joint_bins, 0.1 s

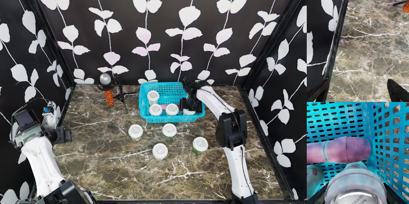R joints 20 138 126 -68 6 25, 488 -154 63, 20 -4 -98, -12 -99 2, 75. L joints 39 69 62 -52 16 24, 258 455 190, 56 10 -82, 18 -98 0, 93. Camera -124 67 879, 64 -2 -77, 0 -100 2

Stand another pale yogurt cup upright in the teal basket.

128 128 128 127 128 128 233 128 128 128 128 128 128 255
